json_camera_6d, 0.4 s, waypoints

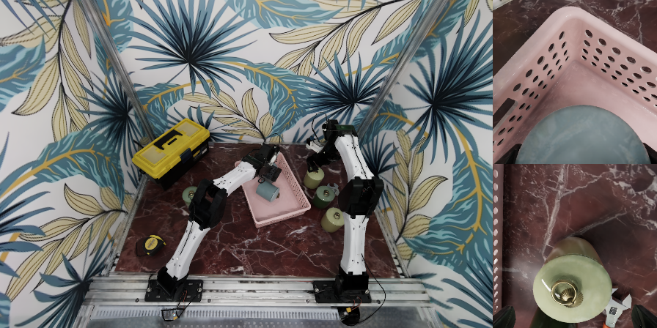R 332 11 952, -8 52 85, 88 -36 30, 88. L 113 27 1007, 35 8 93, 81 48 -35, 88. Camera 880, 2 -62 -79
{"right": {"position": [0.332, 0.011, 0.952], "rotation": [-0.464, -0.777, 0.426, 0.882, -0.360, 0.304], "gripper": 0.088}, "left": {"position": [0.113, 0.027, 1.007], "rotation": [0.475, -0.874, -0.105, 0.806, 0.479, -0.347], "gripper": 0.088}}

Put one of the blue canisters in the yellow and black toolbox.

{"right": {"position": [0.332, 0.012, 0.950], "rotation": [-0.464, -0.773, 0.432, 0.882, -0.357, 0.308], "gripper": 0.089}, "left": {"position": [0.112, 0.028, 1.007], "rotation": [0.477, -0.873, -0.098, 0.806, 0.479, -0.347], "gripper": 0.089}}
